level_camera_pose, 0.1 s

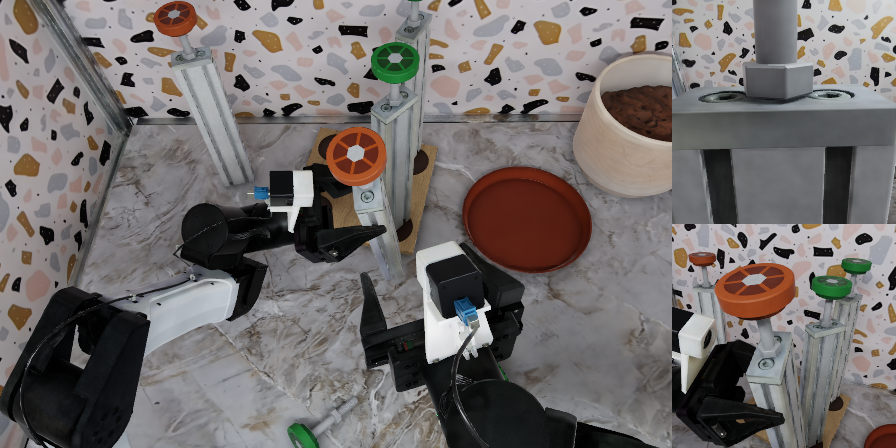R 39 448 215, -26 11 96, 96 -3 27, 86. L -1 540 351, 96 -26 1, 6 19 -98, 61. Camera 853, -7 85 52, 100 8 0
R510612304474511596596497527086 L500635338596474501506519402061

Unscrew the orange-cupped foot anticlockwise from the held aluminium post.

R510612304474511596596498527088 L499637337596472502509521403020
